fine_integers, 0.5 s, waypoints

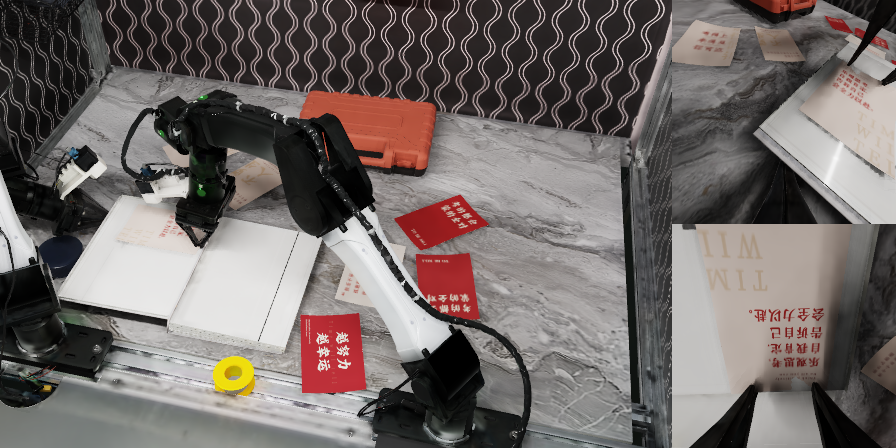R 254 139 55, 0 16 -99, 100 0 0, 56. L 269 333 24, 41 -72 -56, -78 -60 20, 0. Camera -569 -286 938, 70 17 -70, 23 -97 0
25364,13902,5535,-21397,-21348,-1694,5564,26886,33273,2411,21764,-9326,9982,0

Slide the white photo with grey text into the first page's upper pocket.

25075,14373,5343,-21313,-21370,-1590,5646,26875,33283,2391,21801,-9295,9903,0
